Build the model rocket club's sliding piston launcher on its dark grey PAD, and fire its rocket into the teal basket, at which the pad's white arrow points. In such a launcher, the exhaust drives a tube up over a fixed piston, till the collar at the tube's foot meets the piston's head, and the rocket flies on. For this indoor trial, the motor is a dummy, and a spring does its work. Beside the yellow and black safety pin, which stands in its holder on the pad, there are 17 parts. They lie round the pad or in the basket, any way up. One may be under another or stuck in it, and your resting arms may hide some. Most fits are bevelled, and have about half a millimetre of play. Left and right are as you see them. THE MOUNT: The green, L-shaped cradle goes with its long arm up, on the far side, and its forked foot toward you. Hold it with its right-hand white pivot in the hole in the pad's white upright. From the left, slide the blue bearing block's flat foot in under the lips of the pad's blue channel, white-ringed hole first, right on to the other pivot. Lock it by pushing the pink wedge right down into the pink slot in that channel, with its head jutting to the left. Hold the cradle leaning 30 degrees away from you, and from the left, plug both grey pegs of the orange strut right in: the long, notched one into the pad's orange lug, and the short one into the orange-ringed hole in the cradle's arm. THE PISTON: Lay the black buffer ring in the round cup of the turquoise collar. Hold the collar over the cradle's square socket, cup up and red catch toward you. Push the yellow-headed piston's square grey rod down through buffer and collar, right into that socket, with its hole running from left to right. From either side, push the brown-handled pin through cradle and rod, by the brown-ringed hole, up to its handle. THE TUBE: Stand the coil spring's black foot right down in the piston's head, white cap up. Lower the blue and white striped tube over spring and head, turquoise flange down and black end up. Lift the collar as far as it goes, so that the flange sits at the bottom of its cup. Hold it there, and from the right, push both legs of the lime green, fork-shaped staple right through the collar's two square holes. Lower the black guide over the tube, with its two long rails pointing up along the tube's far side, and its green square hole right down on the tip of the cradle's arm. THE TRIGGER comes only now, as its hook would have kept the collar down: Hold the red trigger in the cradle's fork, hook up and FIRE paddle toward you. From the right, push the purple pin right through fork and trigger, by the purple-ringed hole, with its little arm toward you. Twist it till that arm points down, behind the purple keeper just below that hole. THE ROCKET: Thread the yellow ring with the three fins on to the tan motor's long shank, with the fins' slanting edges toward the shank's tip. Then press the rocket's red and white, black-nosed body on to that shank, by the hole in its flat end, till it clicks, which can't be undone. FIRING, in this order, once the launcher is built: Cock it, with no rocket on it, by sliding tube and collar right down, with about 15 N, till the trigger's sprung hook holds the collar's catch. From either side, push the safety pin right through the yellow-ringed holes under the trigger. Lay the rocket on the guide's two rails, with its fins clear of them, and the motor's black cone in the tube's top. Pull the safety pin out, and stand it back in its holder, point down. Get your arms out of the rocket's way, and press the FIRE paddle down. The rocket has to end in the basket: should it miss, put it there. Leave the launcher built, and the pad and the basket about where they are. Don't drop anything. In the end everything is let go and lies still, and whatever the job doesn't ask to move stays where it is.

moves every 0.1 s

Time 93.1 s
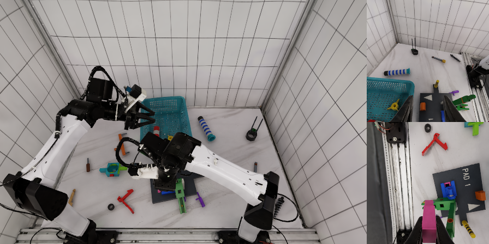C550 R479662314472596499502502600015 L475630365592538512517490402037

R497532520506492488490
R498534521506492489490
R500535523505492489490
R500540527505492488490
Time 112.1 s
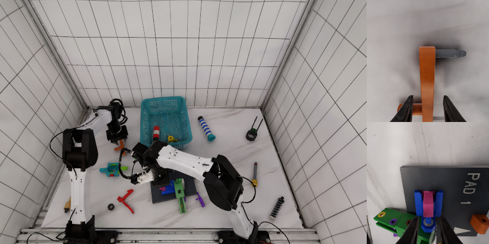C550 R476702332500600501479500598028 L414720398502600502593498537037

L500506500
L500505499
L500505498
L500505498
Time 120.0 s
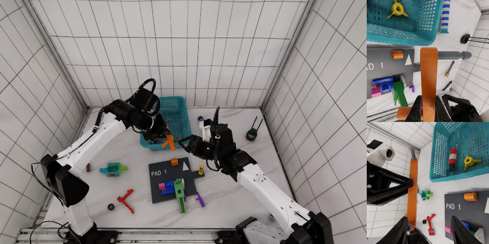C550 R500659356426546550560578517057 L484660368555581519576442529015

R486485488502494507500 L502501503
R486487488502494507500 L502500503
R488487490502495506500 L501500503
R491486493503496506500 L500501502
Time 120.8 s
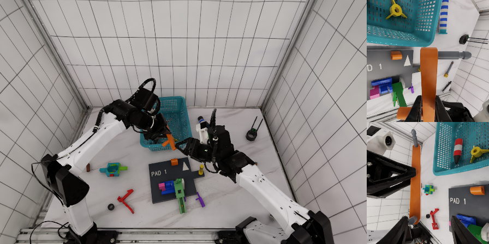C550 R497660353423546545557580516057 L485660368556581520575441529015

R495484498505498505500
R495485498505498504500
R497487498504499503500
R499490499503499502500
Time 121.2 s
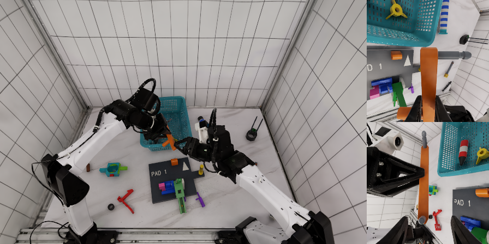C550 R496657353421542545554582520057 L485660368556581520575441529015

R500494499
R500497500
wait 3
R494501503500501499500
R489503506
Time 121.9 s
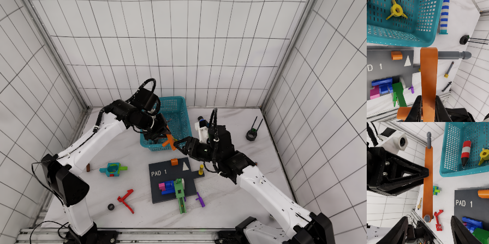C550 R495656352420541544553582521057 L485660368555581520575441529015

R485504508499502499500
R489503510499503499500
R491501511500504499500
R493499512501503500500
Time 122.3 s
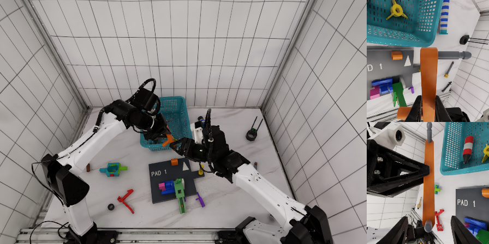C550 R491658352420542543554582520057 L485660368555581520575441529015

R492500512
R493502512
R492502511
R491501510
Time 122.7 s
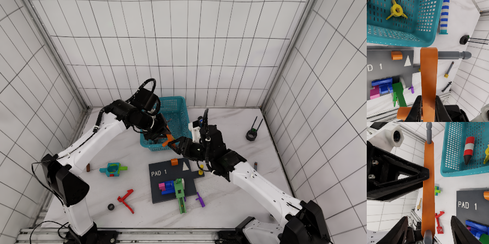C550 R489659354420542543554582520057 L485660368555581520575441529015

R492500510
R495499509
R497498508
R498498507
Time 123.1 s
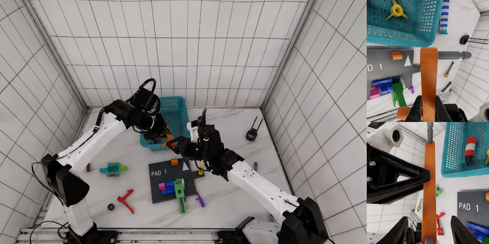C550 R488659355420542543554582520057 L485660368555581520575441529015

R498498507
R498498506
R499499505
R500500503
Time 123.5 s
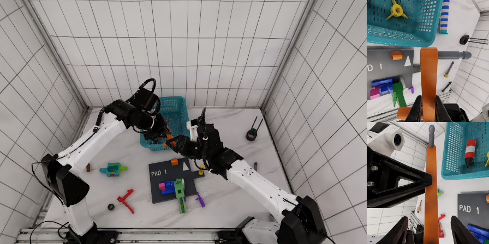C550 R488659356421541544554582520057 L485660368555581520575441529015

hold
hold
hold
R500500500500500500460
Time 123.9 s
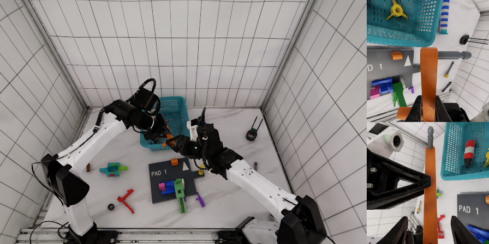C550 R488659356421542545554582520057 L485660368555581520575441529015

R500500500500500500460
R500500500500500500468
R500500500500500500489
R499499499500500500492
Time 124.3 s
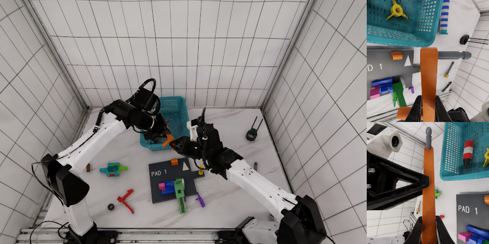C550 R488659356422542545555581519016 L485661368555581520576441529015

R499499499500500500492
R499499499500500500492
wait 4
L500500500500500500524
L500500500500500500524
L493489498501501500519
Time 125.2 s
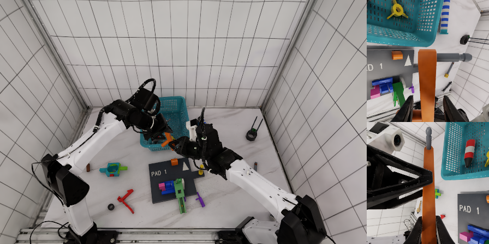C550 R487659356421542545555581520016 L485661368555581520576441529037

R502501501 L486479495
R503502501 L488478498508507500500
R502502501 L491479504515512499500
R504502505492501500490 L496485506520517499506
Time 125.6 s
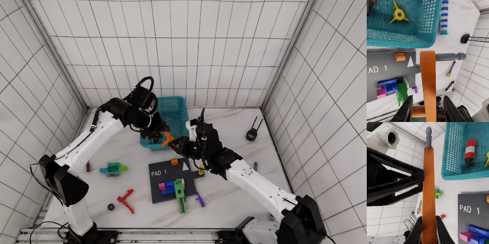C550 R487659356421542545555581519016 L482659369555581520578442522039

R505502508484502500490 L499485507523519499506
R506502510477502500490 L501484509526520498506
R507504507473502500490 L502481511528520498500
R509508502470502500490 L501481510528520498505
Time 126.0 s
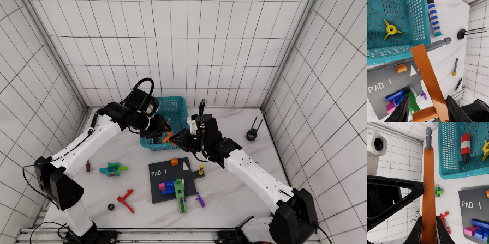C550 R488657361422549539554584503016 L482660371558578526581441497047

R510508501469503500490 L500481510528520499500
R511508498468504501490 L500482509529520499500
R511508495468503501490 L501480510530520499500
R511507493467503502490 L502479509531519499506
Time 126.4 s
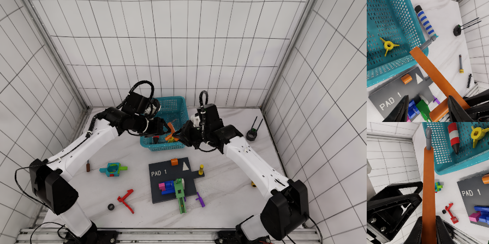C550 R491656364423556532553583482016 L482661373560574530580445474049

R512506492467504502490 L503477510532519499506
R512504491467505503490 L504477508532518500506
R512504489466505503490 L504477508532518500500
R512502489466505503490 L505476507532518500500
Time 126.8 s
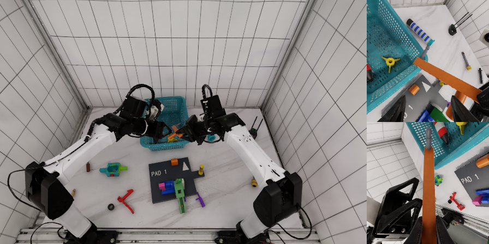C550 R495654366424561520548575455016 L482661374564568536574458447057

R512501488466505504490 L505477506532517500500
R512500487466506504490 L507477504533517500500
R512498486466506505490 L508478502533517501500
R512495485466506506490 L510477500533517501500
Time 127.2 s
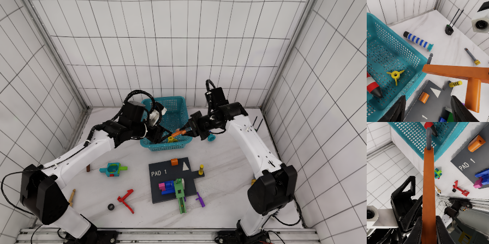C550 R499652366423562511541562433016 L483663375567562541566476429057

R512495485466507506490 L511475498534517500500
R508498485472504505490 L513476495534516500500
R504502485480502503490 L515476492534516500500
R500504486486500502490 L518475489535516499500
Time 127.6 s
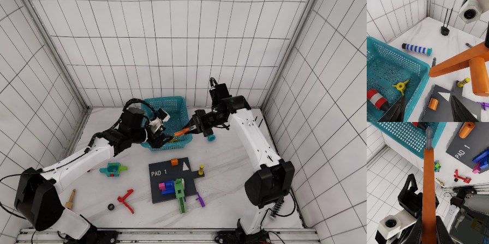C550 R501650365421561504535550421016 L486664373571554545555497417057

R500504488489499502490 L518475489535516499500
R499504490491499502490 L517475488534514499500
R499503492492499502490 L516473489531512498500
R499503494494499502490 L513473490528510498500
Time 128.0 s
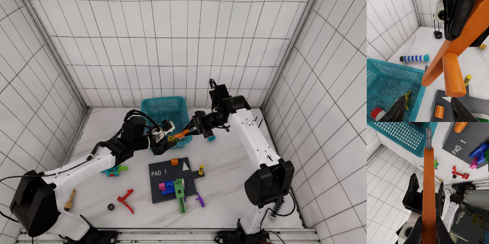C550 R501650364420561501535547419016 L490665368576547546543516411057

R500503496496500501490 L508472496522506497500
R501502498 L505473497519505496500
R501502499 L504475496518504496500
R501502499 L505479492517505497500
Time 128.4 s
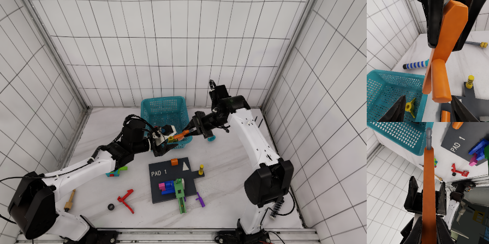C550 R501650363420560499534544417016 L492664366578541547537530412057

R501502499 L506479491517505497500
L506478492518505497500
L504477494516504496500
L502477497513502496500
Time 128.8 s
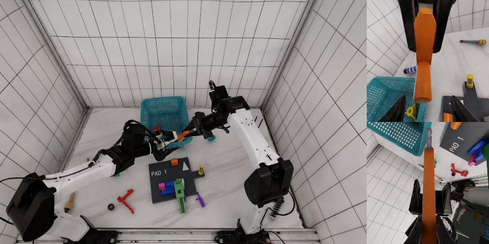C550 R501651363420560498534543417016 L493665364580537547533538414057

L501476499510501496500
L501477499508501496500
L501479498507501496500
L501479498507501496500
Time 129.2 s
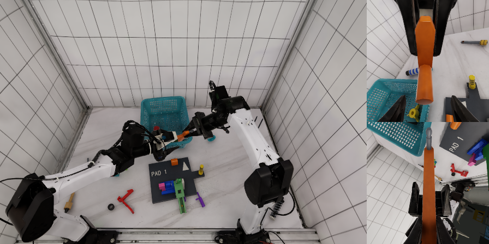C550 R501651363420560498534543417016 L494663364581535548533541415057

L501481498506501496500
L501488499504500498500
L501496500
hold
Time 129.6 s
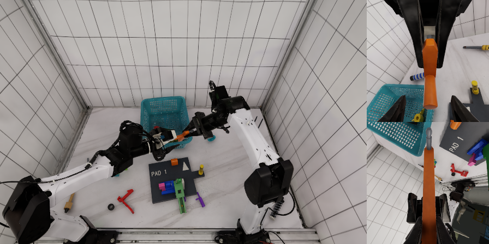C550 R501651363420560498534543417016 L494658363582530549534544417057

L500502501
L499502501
L500502501
L500502501
L500502501
hold
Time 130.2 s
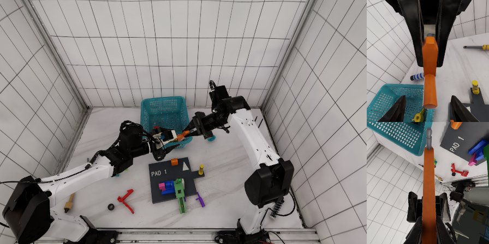C550 R501651363420560498534544417016 L494658363582530549534544417057

L500502500
L500502500
hold
hold
L500502500
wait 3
L507503504499501500500
L512505507
L516505509
L513500506
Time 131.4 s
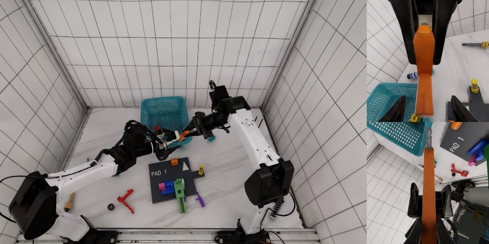C550 R501651363420560499534544417016 L496662365581533548532543416057

L511493506502500497500
L510490507503500496500
L512490509503500496500
L512491509503500496500
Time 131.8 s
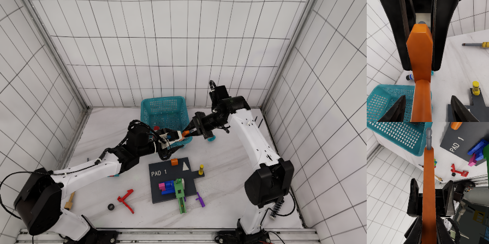C550 R501651363420560499534544417016 L499664366581533547532543415057

L512491508502499496500
L511491508502499496500
L510490507502499496500
L507490506502499497500
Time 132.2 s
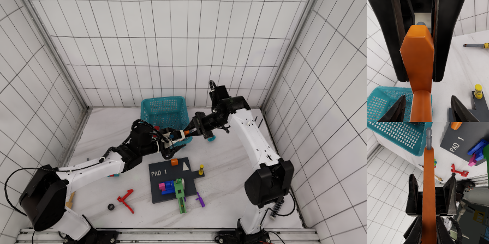C550 R501651363420560499534544417016 L501664367581533548532543416057

L505490504502500497500
L504490504502500497500
L504491503502500497500
L504491503502500497500
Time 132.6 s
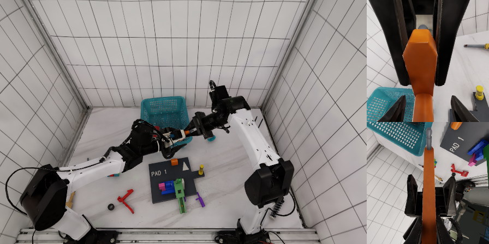C550 R501651363420560499534544417016 L501663368582532548533543416057

L503492503501500497500
L502494502
L501497501
L501500500
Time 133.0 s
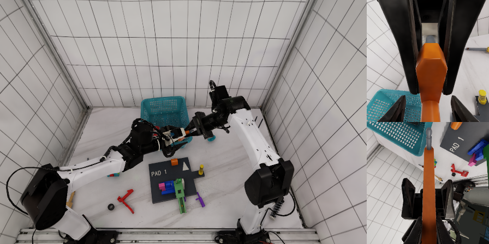C550 R501651363420560499534544417016 L502661368582530549534544417057

hold
hold
hold
hold
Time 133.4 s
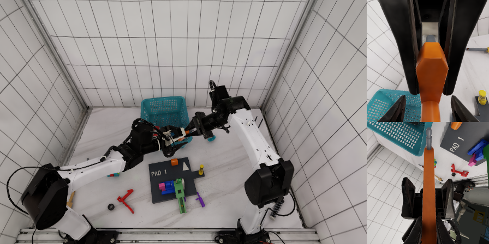C550 R501651363420560499534544417016 L502661368582530549534543416057

L500500499500500500460
L500500499500500500460
L500500499500500500469
L500500499500500500489
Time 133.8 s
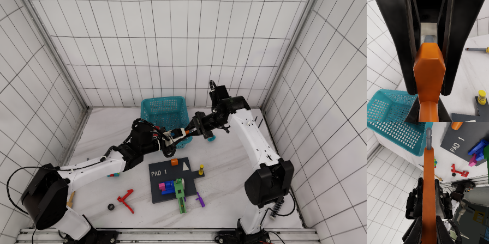C550 R501651363420560499534544417016 L502661368582530549534543416016

L500500500500500500492
L499500500500500500493
L499500500500500500493
L500500500
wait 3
R500500500500500500524
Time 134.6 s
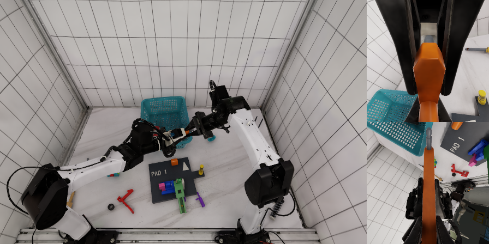C550 R501651363420560499534544417018 L502661368582530549534543416016

R500500500500500500524
R512491500500500500518
R524482500
R525481502508496497500
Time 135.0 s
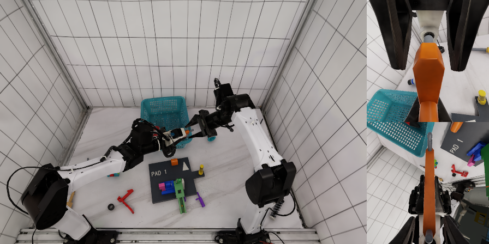C550 R506647364420560502533546418038 L502661368582530549534543416016

R518489502514491495500
R507504501514487494500 L488509498498502499490
R503511503513487493500 L475518496496504498490
R503510506513489493500 L465526492494506498490
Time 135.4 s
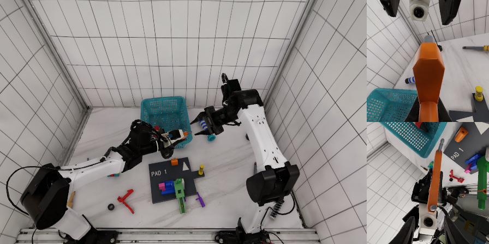C550 R510644363422562504540555427038 L501664368583531546532542415016

R502508507511491494500 L469518493496505497490
R502506507511492494500 L472507487498507495490
R502506508512491494500 L473502483499508492490
R503507509513491493500 L467508479498509492490
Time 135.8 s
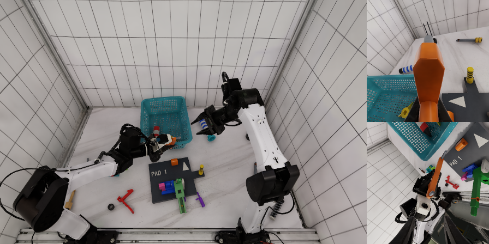C550 R511644364425565506549562439038 L488674366585533541530533411016

R502507508510492494500 L473507484499507494490
R502506507511491494500 L478511482500508494490
R501506507511491494500 L479514480502509494490
R502506507513490494500 L474521478502509495490
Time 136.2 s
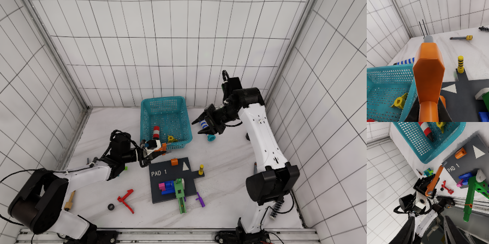C550 R512644365427568508556566449038 L480681362588531535527528408016

R501506506510491494500 L479514483503507496490
R501504505511490494500 L488517486509507498490
R501503504512489494500 L493525488513507499490
R501504503513488494500 L492539490515507501490
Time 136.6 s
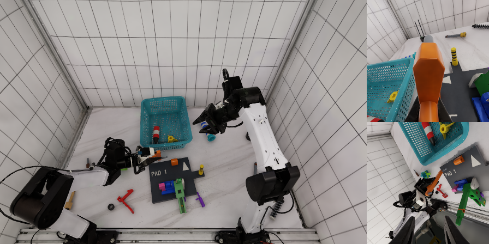C550 R513643365429570510561568460038 L476686359591527532524530408016

R500505503510490495500 L493534493512505502490
R500503501513488495500 L504525496515504502490
R501501498516485494500 L515518498519504502490
R502499496519482493500 L513514498515503502490
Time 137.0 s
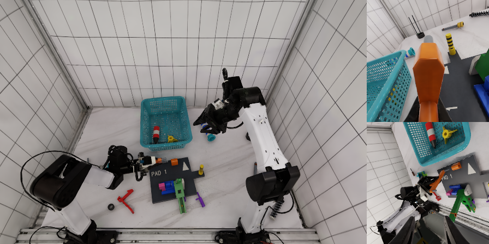C550 R514644365431572511568569476038 L477699357591527530518540410016

R503497493521480492500 L506510497510501502490
R503495489522479492500 L498500500508499501490
R503494487523478493500 L496499501506498500490
R502494486523478493500 L496503499503499501490
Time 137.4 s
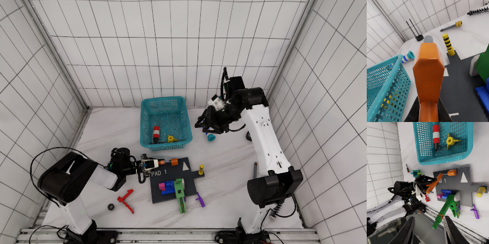C550 R515643364433573513574567499038 L479699357592524531517545413016

R502496485522478493500 L496505498
R501497486522477493500 L496506498
R501497486522477492500 L497505499
R501497486521477492500 L498503500
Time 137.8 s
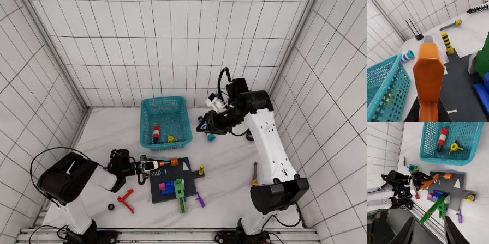C550 R516640359435574516575559531038 L478700356592525531517547413016

R501498485521476493500 L499501501
R502498484520476493500
R502499483520476493500
R502498483520476493500
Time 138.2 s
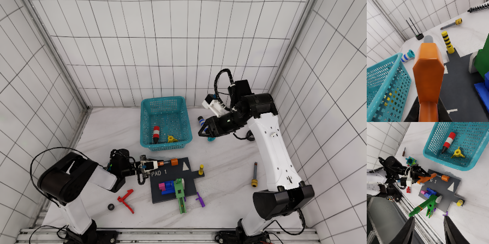C550 R517639354436575516569546556038 L478700356592525532517547414016

R501499482520476493500
R501499482520476493500
R500501483520476494500
R500502483520476494500
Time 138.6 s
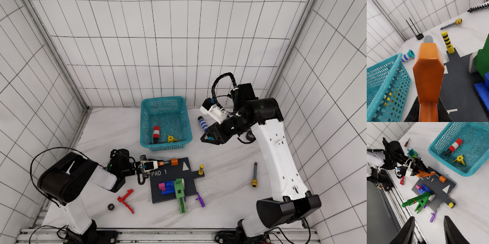C550 R519638348437575517557530577038 L478700356592525532517547414016

R499502484520476494500
R498502486520476495500
R496503487521476495500
R495505488521476496500
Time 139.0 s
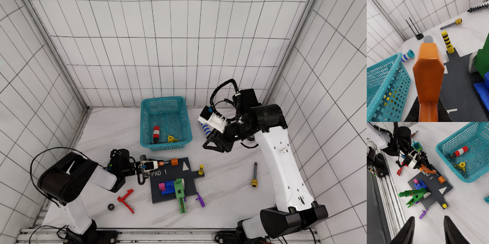C550 R519639344437575517542515589038 L478700356591525532517547413016

R494506489521475497500
R492507491521475498500
R490509492521475500500
R486513491521475502500
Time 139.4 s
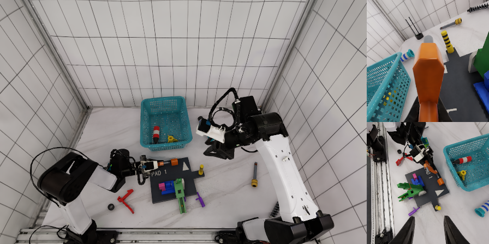C550 R519643339436575517520495598038 L478700356591525532517547413016

R483515491521474504500
R477520492520475508500
R473525494519475511500
R476519497514481511500
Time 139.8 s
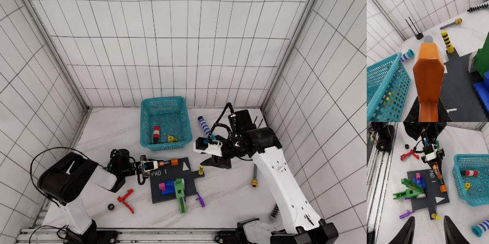C550 R515654334430570513499481598038 L478700356591525532517547413016

R476518497512484513500
R475518495511485515500
R474525490508485515500
R477517492507487514500
